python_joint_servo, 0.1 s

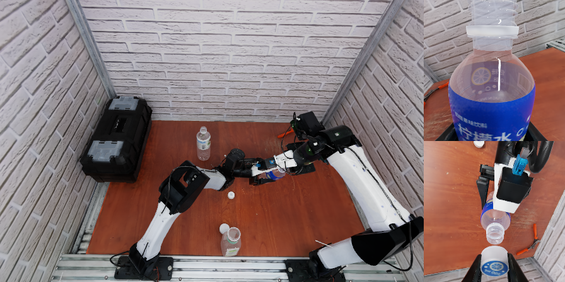R joints 22 85 99 -85 2 -82, 286 -197 265, 30 9 -95, 92 21 31, 29. L joints -42 131 78 43 45 26, 336 -179 123, 2 -99 -12, -95 2 -30, 60. Camera -128 84 897, 63 -1 -78, 1 -100 2
right.servo_j([0.393, 1.485, 1.723, -1.480, 0.038, -1.426])
right.gripper.move(0.029)
left.servo_j([-0.741, 2.285, 1.357, 0.755, 0.788, 0.447])
left.gripper.move(0.060)

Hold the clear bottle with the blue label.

right.gripper.move(0.019)
left.servo_j([-0.741, 2.289, 1.357, 0.752, 0.792, 0.443])
left.gripper.move(0.049)
